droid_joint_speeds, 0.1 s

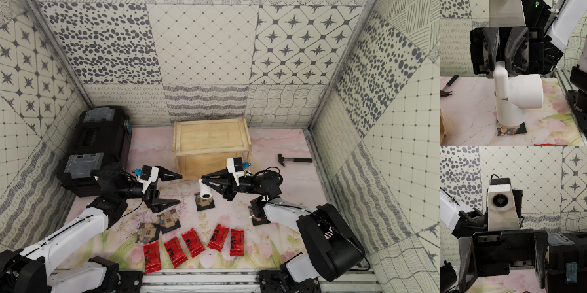R joints 28 85 34 78 -61 25, 235 -20 298, 0 97 22, 100 1 -4, 12. L joints -17 66 32 28 71 6, 219 74 267, 2 -100 -1, -100 -2 -1, 86. Camera -104 -49 882, 63 -2 -78, -1 -100 2

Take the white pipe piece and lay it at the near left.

[-0.01, 0.02, 0.02, 0.03, -0.03, 0.04, 0.94, -0.01, -0.02, 0.03, -0.12, -0.01, 0.07, 0.08]
